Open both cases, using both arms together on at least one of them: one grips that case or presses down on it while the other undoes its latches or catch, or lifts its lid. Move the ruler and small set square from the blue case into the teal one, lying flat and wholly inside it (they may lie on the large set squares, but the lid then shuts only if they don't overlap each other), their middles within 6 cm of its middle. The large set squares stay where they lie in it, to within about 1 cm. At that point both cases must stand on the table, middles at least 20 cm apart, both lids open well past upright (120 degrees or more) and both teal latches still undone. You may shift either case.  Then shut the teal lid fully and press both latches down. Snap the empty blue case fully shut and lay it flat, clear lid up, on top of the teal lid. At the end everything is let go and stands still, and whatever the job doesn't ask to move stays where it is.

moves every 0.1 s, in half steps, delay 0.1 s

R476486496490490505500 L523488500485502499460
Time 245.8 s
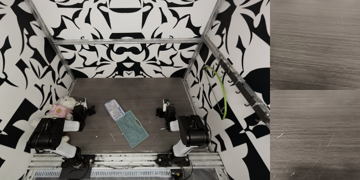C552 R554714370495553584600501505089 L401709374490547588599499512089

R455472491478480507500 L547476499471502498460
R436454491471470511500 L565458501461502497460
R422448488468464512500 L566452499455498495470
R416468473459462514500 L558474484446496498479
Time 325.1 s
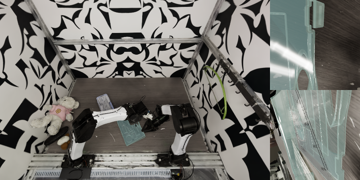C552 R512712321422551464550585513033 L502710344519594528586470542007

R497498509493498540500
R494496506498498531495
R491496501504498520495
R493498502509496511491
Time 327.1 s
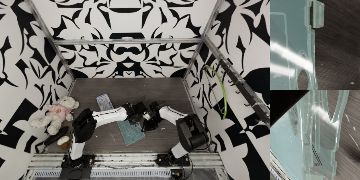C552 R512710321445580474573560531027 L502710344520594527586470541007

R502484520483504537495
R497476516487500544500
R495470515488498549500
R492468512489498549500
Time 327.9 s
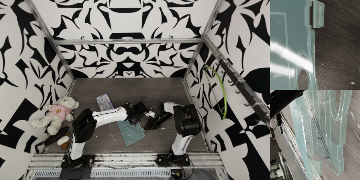C552 R516707324422552465550585515025 L502710344520594527586470541007

R511482512498498525495
R509488510499498521495
R511496510498498518491
R513500513499500516491
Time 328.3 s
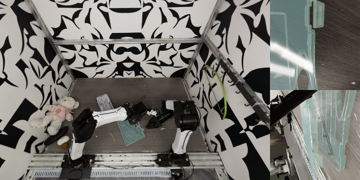C552 R519705325418543463541590514018 L502710343519594527586471541007

R512500515501500515492
R512500515501500515500
R511500512500500513500
R505498510499500510500
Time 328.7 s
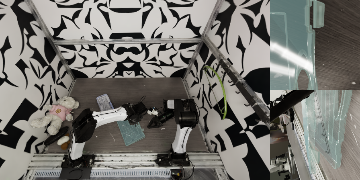C552 R521706326416540463537592515010 L502710343519594527586471541007

R502498507497500508500
R500496506496500505500
R500498506496502505500
R500500506496502505500
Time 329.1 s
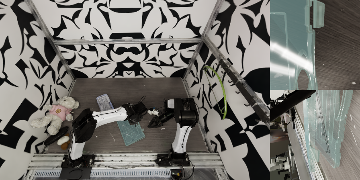C552 R521706326416539463535592517010 L502710343519594527586471541007

R500500506496502505500
R500500506494502504500
R500500506494502504500
R500500506494502504500
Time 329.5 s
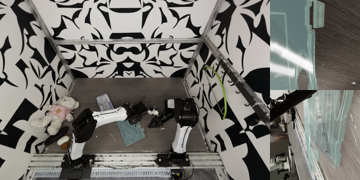C552 R521705326416539463535592517010 L502710343519594527586471541007

R500500506495502502500
R499500508497504503500
R499500508497502503500
R499500508497502503500
R499500508497504503500
R499500508497504503500
R500500506495502502500
R499500508495502502500
R499500508497504503500
R499500508497504503500
R500500506495502502500
R500500506495502502500
R500500506495504502500
R499500508497504503500
R500500506495504502500
R500500506495502502500
R501502511494504504500 L486492493504500489494
R499502515492506506500 L474486485507500479494
R499502515492506506500 L467470480513500469493
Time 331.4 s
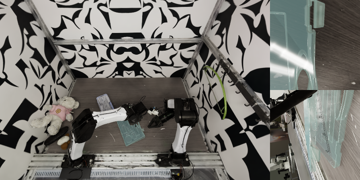C552 R521706326416538462535592517010 L501711343521594528586469541007

R500502513492506506500 L473450486518500460493
R475514506492504504500 L491436501520500454493
R449528501492502504500 L502432511522500455493
R427542496491500501500 L502438511521500458493
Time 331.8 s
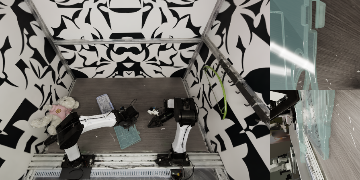C552 R520706327415537463534593515010 L494708338533589532581456539008

R438540496491502501500 L506450513516500465493
R437516497495506502500 L502450511516500465493
R434492501499510504500 L499452510517500463493
R423474497504508506500 L494448506520500460493
